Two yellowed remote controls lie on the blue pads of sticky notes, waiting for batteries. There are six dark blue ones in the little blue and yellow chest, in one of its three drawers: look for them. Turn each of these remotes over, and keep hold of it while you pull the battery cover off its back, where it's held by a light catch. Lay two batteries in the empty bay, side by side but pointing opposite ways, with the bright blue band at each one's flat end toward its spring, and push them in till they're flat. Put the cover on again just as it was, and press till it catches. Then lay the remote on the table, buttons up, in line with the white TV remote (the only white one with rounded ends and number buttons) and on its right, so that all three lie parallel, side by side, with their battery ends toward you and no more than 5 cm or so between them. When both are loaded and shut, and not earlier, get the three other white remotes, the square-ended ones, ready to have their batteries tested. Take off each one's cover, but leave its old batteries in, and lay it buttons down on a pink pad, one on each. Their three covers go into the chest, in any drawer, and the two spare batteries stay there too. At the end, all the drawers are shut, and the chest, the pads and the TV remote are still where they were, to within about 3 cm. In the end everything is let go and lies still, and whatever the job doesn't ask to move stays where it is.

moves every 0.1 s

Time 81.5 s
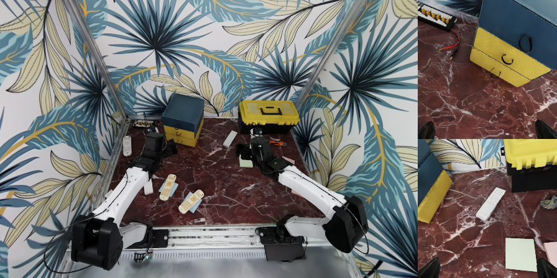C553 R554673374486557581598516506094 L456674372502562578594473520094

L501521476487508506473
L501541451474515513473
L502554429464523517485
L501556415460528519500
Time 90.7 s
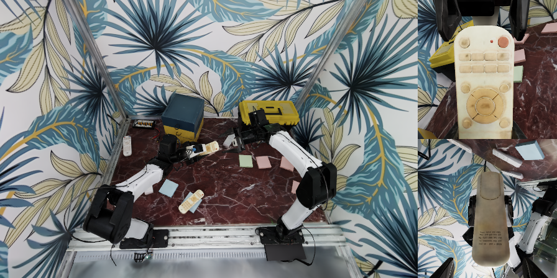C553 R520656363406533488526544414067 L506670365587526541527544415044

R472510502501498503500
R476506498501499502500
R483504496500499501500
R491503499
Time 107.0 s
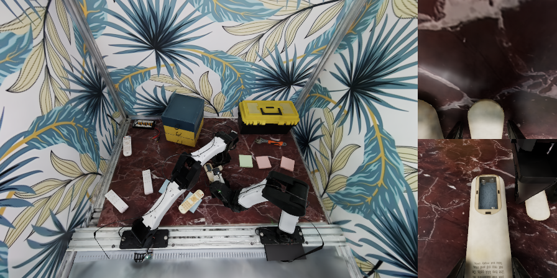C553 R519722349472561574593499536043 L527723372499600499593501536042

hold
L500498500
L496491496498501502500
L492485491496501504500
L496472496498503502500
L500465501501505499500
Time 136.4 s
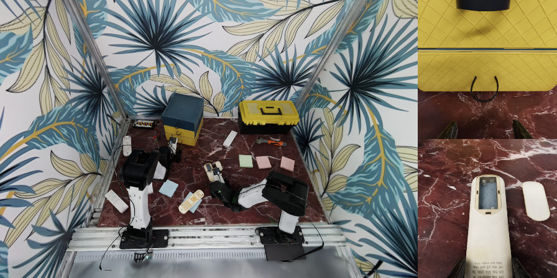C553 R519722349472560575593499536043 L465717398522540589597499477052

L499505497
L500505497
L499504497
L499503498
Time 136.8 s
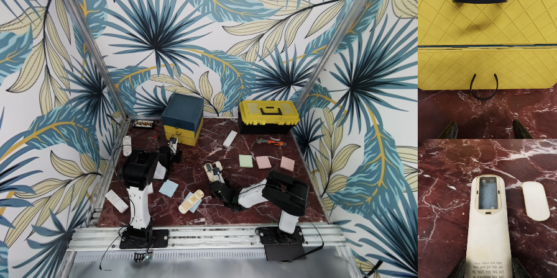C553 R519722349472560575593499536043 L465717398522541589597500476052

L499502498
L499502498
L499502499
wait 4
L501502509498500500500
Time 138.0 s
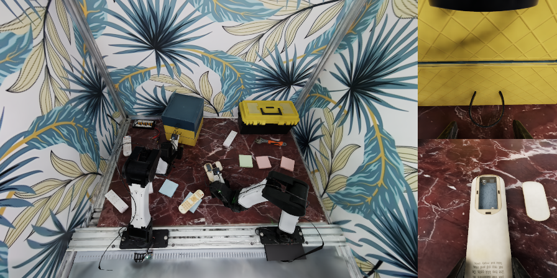C553 R519722349472560575593499536043 L466719405521543587597500476052

L508495521
L506496512
L505495508
L504495505
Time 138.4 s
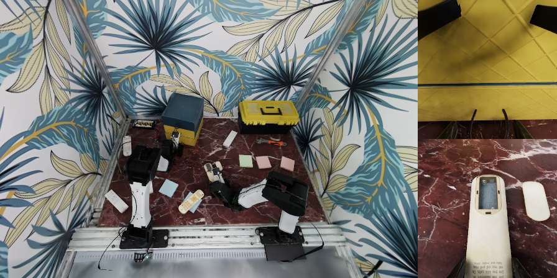C553 R519722349472560575593499536043 L467719408521543588597501476052

L505495505
L505495505
L503496504
L503497502
L502499501
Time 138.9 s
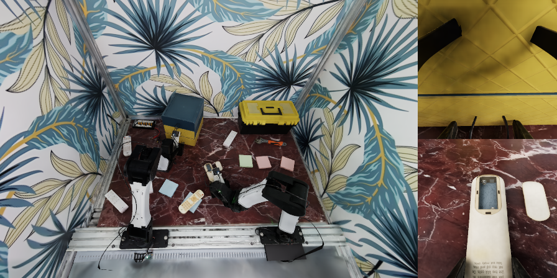C553 R519722349472560575593499536043 L467718409522543588597500476052

L502499501
hold
hold
hold
L500499500501500500460
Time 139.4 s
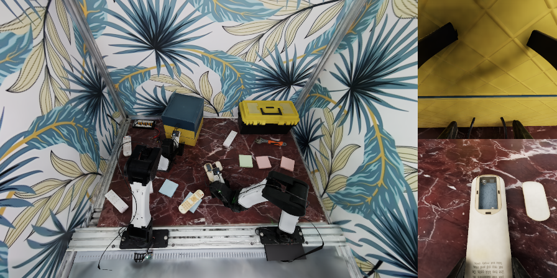C553 R519722349472560575593499536043 L467718409522543588597500476043

L500499500501500500460
L500499500501500500467
L500499500501500500471
L500499500501500500471
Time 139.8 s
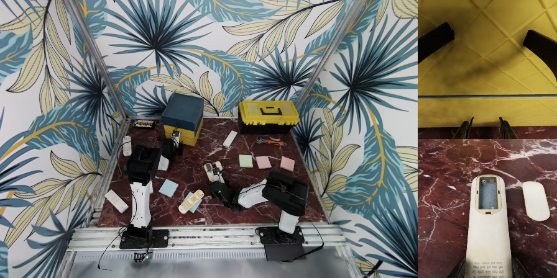C553 R519722349472560575593499536043 L467718409522542588597500476030

L500500500501500500471
L495537477486500503490
L490575454471499506490
L490563454475500505490
L489550454480500504490
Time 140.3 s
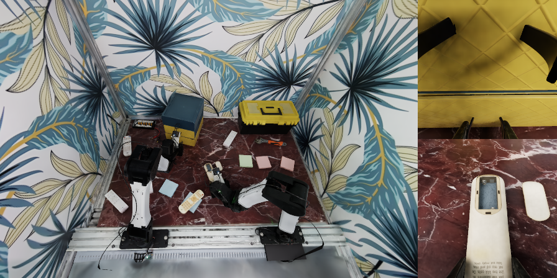C553 R519722349472560575593499536043 L467718408522541588597500476030

L487550444479500504490
L485551436478500504490
L487548440479500504490
L489544446480500504490
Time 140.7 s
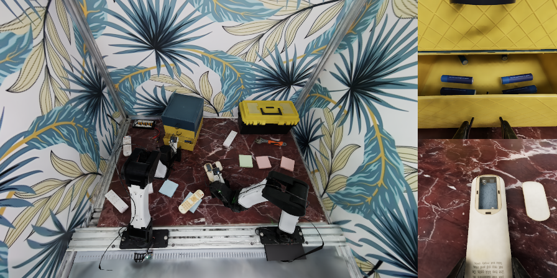C553 R519722349472560575593499536043 L465718399521541589597500477030

L492523464489501502490
L494503477498501500490
L496508482495501501490
L496514484492501501490
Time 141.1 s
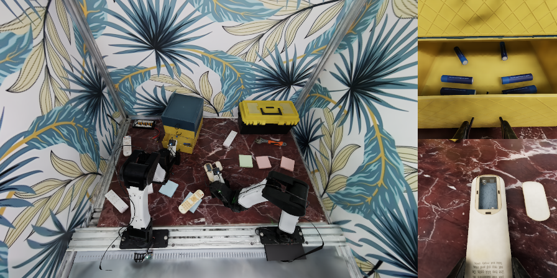C553 R519722349472560575593499536043 L464718395521540589597500477030

L498506492494501501490
L499498498498501500490
L499498498
L499498498
L499498497
L499499497
L499499497
L499499497
L499499497
L499499497
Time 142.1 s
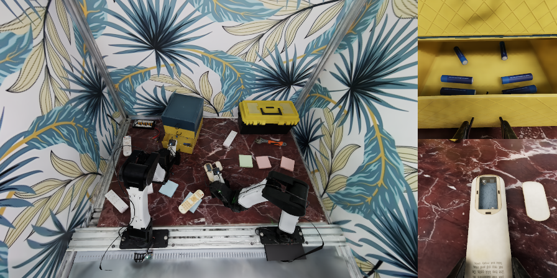C553 R519722349472560575593499536043 L464718395521541589597501477030

L499499498
hold
hold
hold
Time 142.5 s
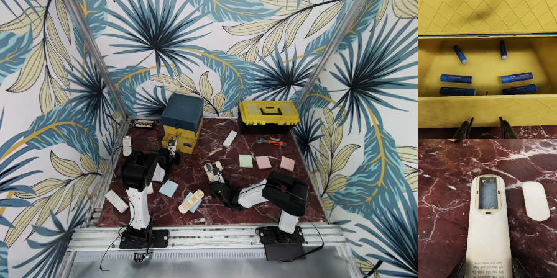C553 R519722349472560575593499536043 L464718394521542588597501476030

hold
L497529481488500502490
L493560462475500505490
L493551462479500504490
L492540463484500503490
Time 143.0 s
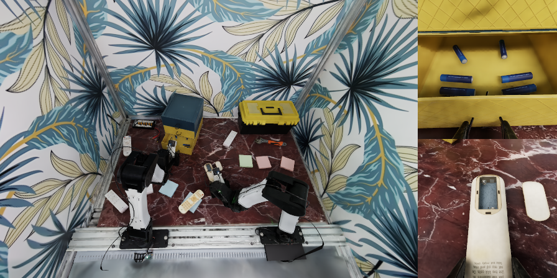C553 R519722349472560575593499536043 L463718392521543588597501476030

L491540455484500503490
L490540451484500503490
L490538450484500502490
L490536450485500502490
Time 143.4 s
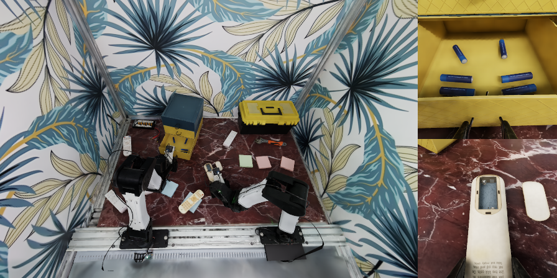C553 R519722349472560575593499536043 L461718383521543588597500476030

L491533452486500502490
L491529454487500502490
L491527456488500502490
L492526456489500501490
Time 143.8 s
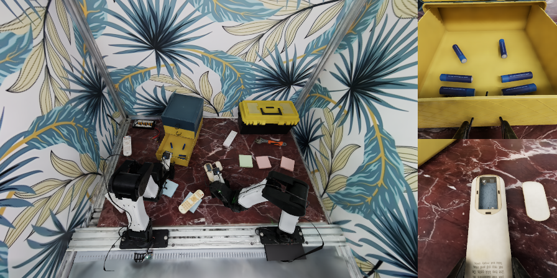C553 R519722349472560575593499536043 L459718372521543588597501476030

L493525463489500501490
L494524468489500501490
L496523479489500501490
L497525484489500501490
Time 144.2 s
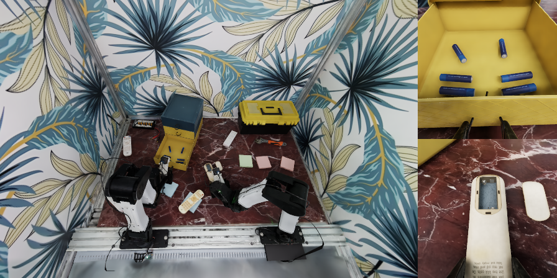C553 R519722349472560575593499536043 L458718367521544587597500476030

L500510497496500500490
L502495508503500499490
L502496507
L502496507
L502496507
L502496507
L502496507
L502496507
L502496507
L502496506
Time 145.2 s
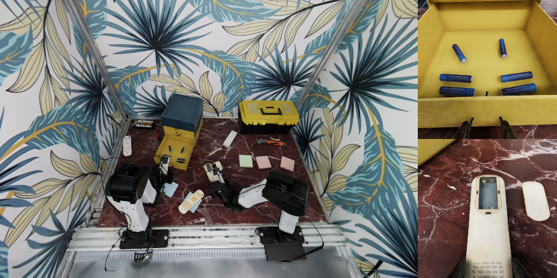C553 R519722349472560575593499536043 L458718368521544587597500476030

L501496504
L500496503
L500496502
L500496502
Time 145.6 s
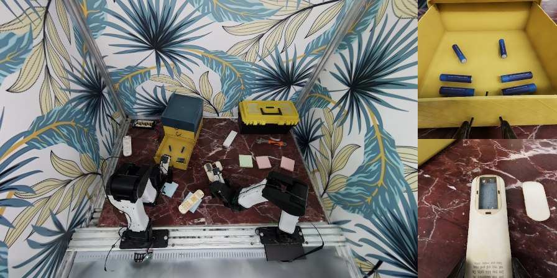C553 R519722349472560575593499536043 L458718368521543588597501476030

L499496502
L499496502
L499497502
L500497502
L500497501
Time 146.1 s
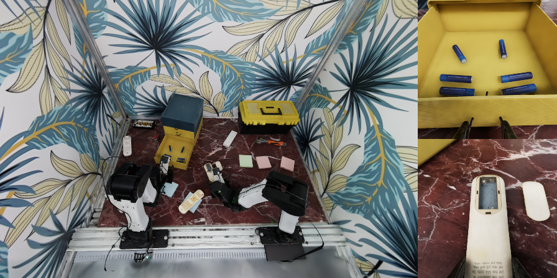C553 R519722349472560575593499536043 L458718368521543588597501476030

L500497501
L500497501
L500497501
L499497501
L499497501
L500497501501500500517
L500497501501500500517
L500497501501500500515
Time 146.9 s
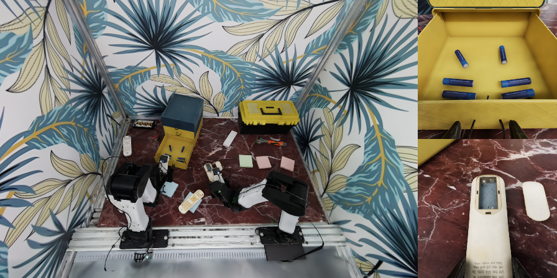C553 R519722349472560575593499536043 L458715369522539589597499477046

L499504498
L500508496496501503500
L500509496496501503500
L499513490493501503500
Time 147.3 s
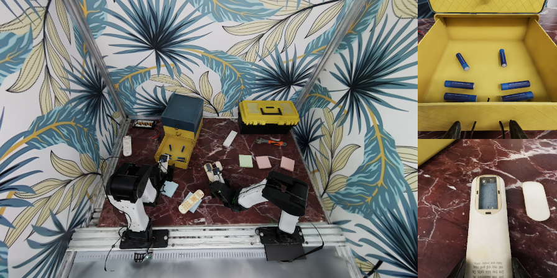C553 R519722349472560575593499536043 L458715369522539590597499477046

L496517484491501504500
L496514483491500503500
L496511481492500503500
L496508483493500502500
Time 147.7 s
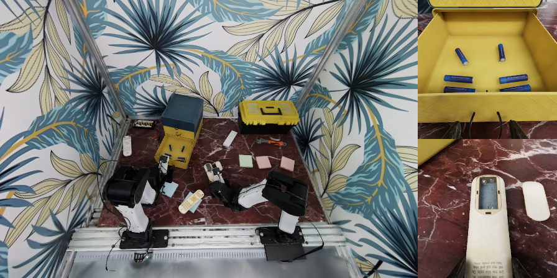C553 R519722349472560575593499536043 L458715367522541588597499477046

L496507484493500502500
L496507485493500502500
L496508485493500502500
L496508486493500502500
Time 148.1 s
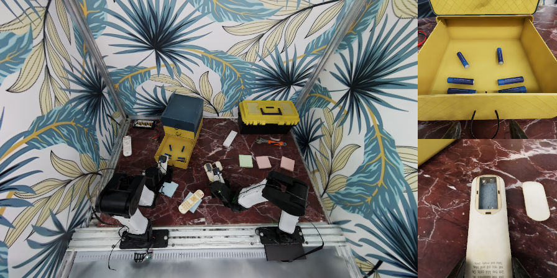C553 R519722349472560575593499536043 L458711366522541589597499476046

L496508488493500502500
L496506489493500502500
L496504490493500502500
L496502489492499502500
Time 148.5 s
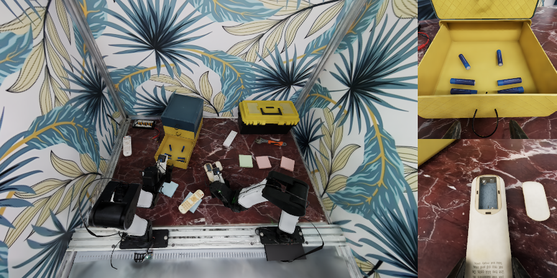C553 R519722349472560575593499536043 L457708365522542588597499477046

L495502488492498502500
L495498490491496502472
L495496490490495502472
L499496498484495504485
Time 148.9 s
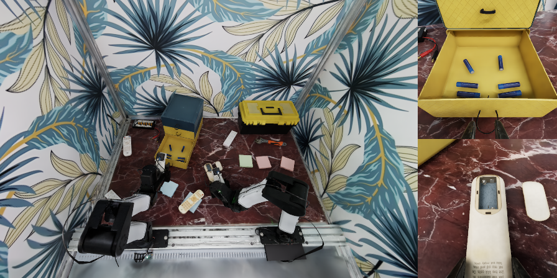C553 R519722349472560575593499536043 L457701364519542588598500479019

L503500503479496505500
L505510503471498507500
L503521496465499509500
L501527491462500509500
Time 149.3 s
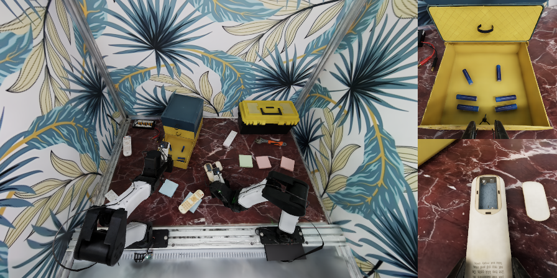C553 R519722349472560575593499536043 L460694370517556581598501479019

L500529488461500509500
L499527491463499508500
L499523495466499507500
L499516502476499505500
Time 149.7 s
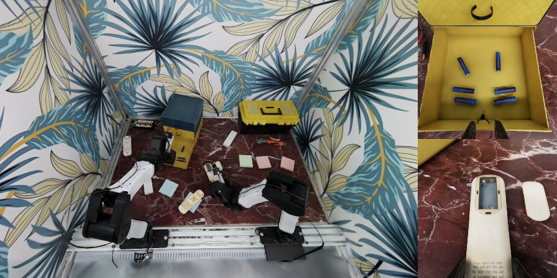C553 R519722349472560575593499536043 L461694375514576563598500478019

L499509506486499503500
L498510500491499502500
L498511496492499502500
L498513493493499502500
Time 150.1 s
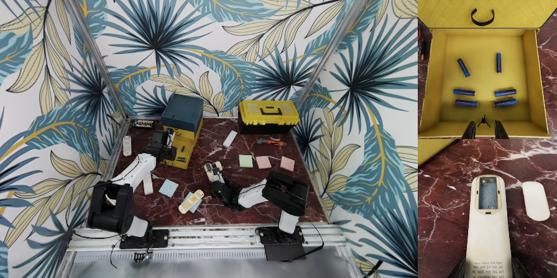C553 R519722349472560575593499536043 L461694377513579560598500478019

L498513494493499502500
L498513495494499502500
L498512495494499502500
L498510496495499501500
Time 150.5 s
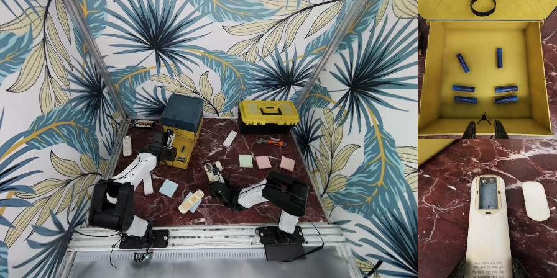C553 R519722349472560575593499536043 L461696376512582556598500479019

L499506497497499501500
hold
hold
hold
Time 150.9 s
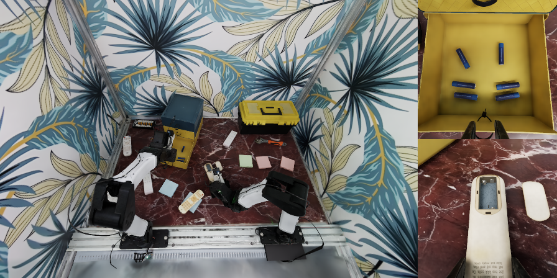C553 R519722349472560575593499536043 L460697375511583555598500479019

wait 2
L498501495492482494500
L496501490484464489500
L497499491480449486500
L496499491479441485500
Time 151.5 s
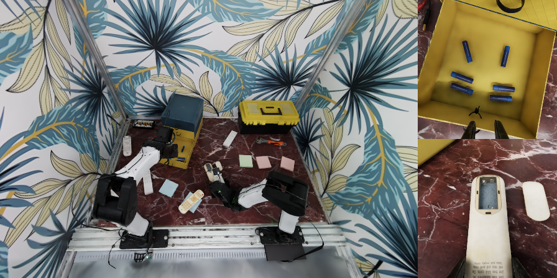C553 R519722349472560575593499536043 L462695376505587548599489510019

L496504491479438487500
L496507490479437489500
L497512490479438491500
L498515490480438493500
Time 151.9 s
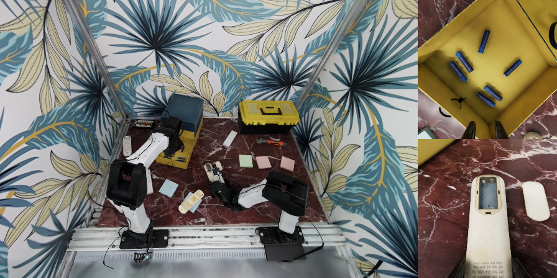C553 R519722349472560575593499536043 L464695380495594532575482564019

L498519491481440495500
L499522491481441497500
L499526494483447500500
L500529495484452502500
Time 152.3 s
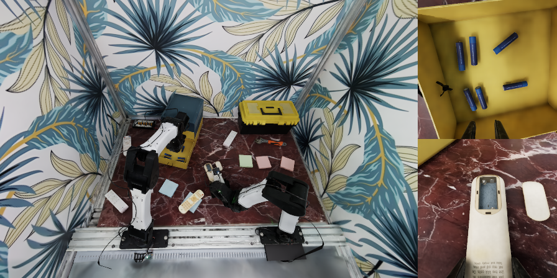C553 R519722349472560575593499536043 L467701384489598515530489595019

L501534496488466504500
L501536497490478505500
L499534492492490505500
L497533489493496504500
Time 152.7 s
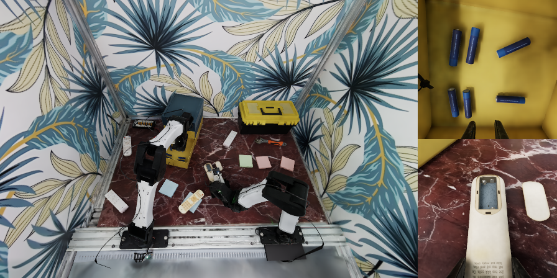C553 R519722349472560575593499536043 L470707389487599511509490599019

L494535482490499505500
L492536476487500506500
L490534471485500507500
L489533469484500507500
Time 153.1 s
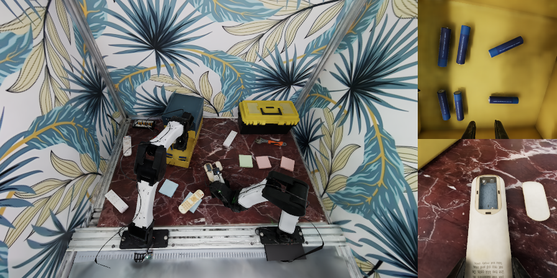C553 R519722349472560575593499536043 L471708391489598515508485599019

L489533468484501507500
L488533467483501508500
L488532467483501508500
L487532465482501508500
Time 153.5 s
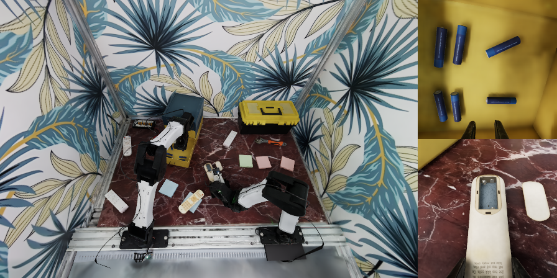C553 R519722349472560575593499536043 L471708392489598517507484598019

L488531465482501508500
L488530465482501507500
L489528466482501507500
L489527465482501507500
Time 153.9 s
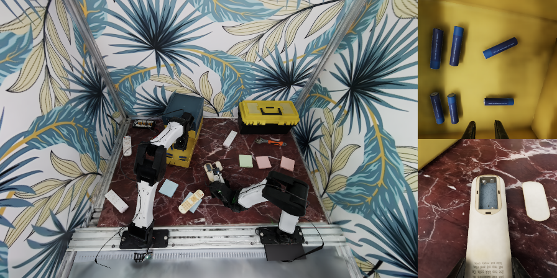C553 R519722349472560575593499536043 L471708393488598519507482598019

L489526465482500507500
L489522465482500506500
L489522465482500506500
L490522466482500506500
L490522466482500506500
L490522466482501506500
L490522466482501506500
L490521466482500506500
L490522465482500506500
L490521466482500506500
L490522466482501506500
L500500500500500500500
hold
